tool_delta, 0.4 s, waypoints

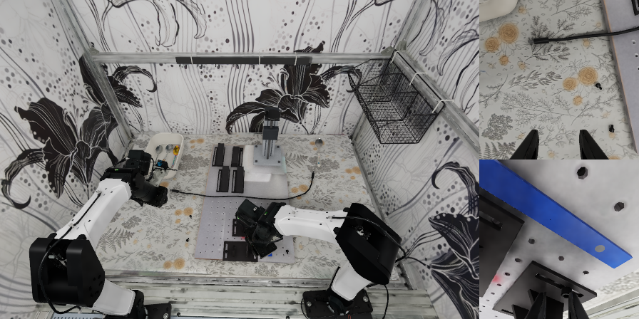R 37 831 301, -20 98 -2, 52 9 -85, 18. L -292 723 442, 10 94 33, 95 1 -31, 38. Camera 869, -1 76 65, 100 2 0

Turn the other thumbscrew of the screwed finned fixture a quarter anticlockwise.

R502508505496500501495 L500500500500500500501
